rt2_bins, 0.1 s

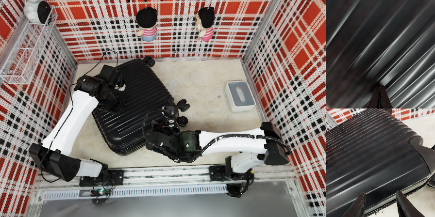R 174 25 229, 83 28 -48, 14 -94 -31, 47. L 244 204 232, 21 -9 -97, -33 -94 1, 0. Camera -166 17 930, 50 -1 -86, -4 -100 -1

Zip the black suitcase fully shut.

0 120 131 120 124 121 134 137 127 129 126 129 131 128 255
